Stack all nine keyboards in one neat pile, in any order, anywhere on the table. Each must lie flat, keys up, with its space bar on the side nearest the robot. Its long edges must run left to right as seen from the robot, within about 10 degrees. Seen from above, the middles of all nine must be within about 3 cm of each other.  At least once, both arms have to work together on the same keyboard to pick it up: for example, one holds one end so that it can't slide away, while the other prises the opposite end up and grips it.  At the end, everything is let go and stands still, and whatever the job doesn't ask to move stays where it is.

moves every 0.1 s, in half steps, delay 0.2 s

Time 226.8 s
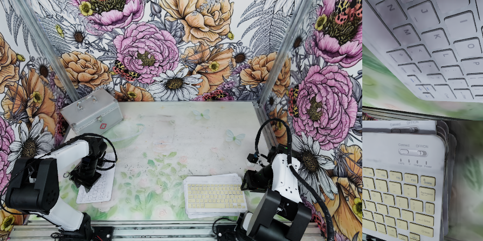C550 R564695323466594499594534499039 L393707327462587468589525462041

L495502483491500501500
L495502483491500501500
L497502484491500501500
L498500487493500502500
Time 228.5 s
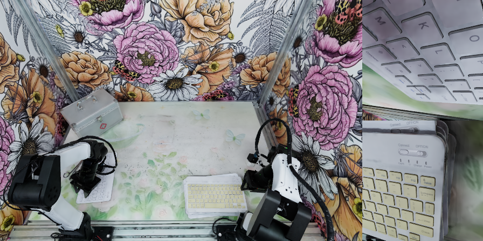C550 R564695323466594499594534499039 L392712321461583460589522459041

L514532537522494493500
L528524527517500489500
L542524526515504486500
L568524524517512483500
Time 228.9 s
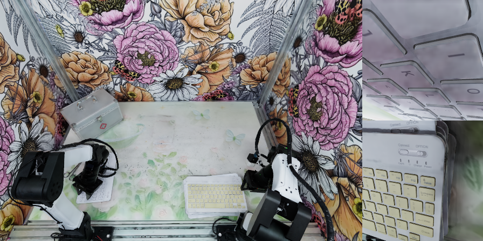C550 R564695323466594499594534499039 L392715323461584463589523460041

L592526522516518478500
L612528519517506476500
L624528515516490474500
L629528514516472472500
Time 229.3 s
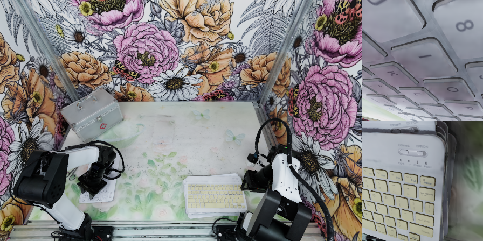C550 R564695323466594499594534499039 L398715324454583469582526448041

L632528517516462472500
L634530523516456472500
L639530528517456470500
L638528535522458469500
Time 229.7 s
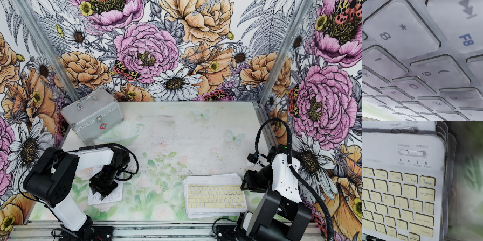C550 R564695323466594499594534499039 L411715323456584468584527453040

L641528540527460467500
L642528542531460467500
L643528547532462465500
L641526552533464467500
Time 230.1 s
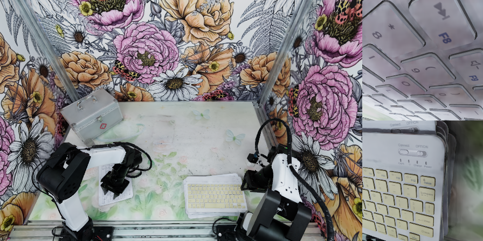C550 R564695323466594499594534499039 L424715324461586467590527465040

L641524557533466467500
L640524561535472468500
L638524564535476468500
L636522570537490469500
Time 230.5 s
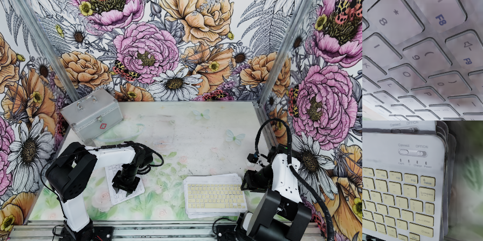C550 R564695323466594499594534499039 L436715326466590471593528478040

L635522574539502469500
L636520578541508470500
L633518580541510470500
L621518577538508471500
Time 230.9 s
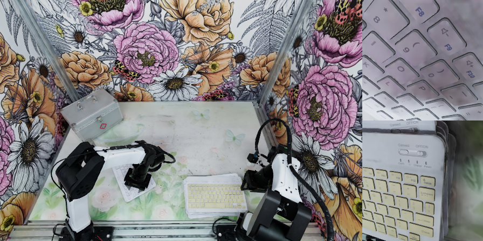C550 R564695323466594499594534499039 L449716331469593482594527479040

L608518573535506472500
L583518558527504478500
L565518544521502484500
L539512527512502490500
